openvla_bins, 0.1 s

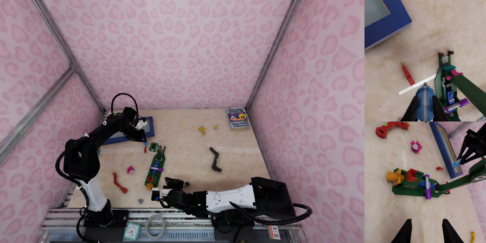R -78 303 747, -59 -18 79, 19 -98 -8, 40. L -232 114 915, 38 51 77, 89 2 -45, 19. Camera 884, -2 -64 -77

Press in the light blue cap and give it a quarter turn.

123 132 127 133 125 132 111 127 136 120 119 129 116 0
